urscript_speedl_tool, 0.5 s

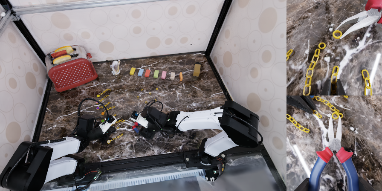R -25 806 350, -54 80 25, 42 0 91, 64. L -184 845 360, 61 64 46, 60 0 -80, 9. Camera 859, -2 82 57, 100 2 0

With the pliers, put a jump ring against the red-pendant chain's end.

speedl(in_tool([-0.001, -0.031, 0.024, 0.05, -0.07, -0.08]), a=5) # right
rq_move(190) # right
speedl(in_tool([0.000, 0.000, 0.000, 0.00, 0.00, 0.00]), a=5) # left
rq_move(233) # left
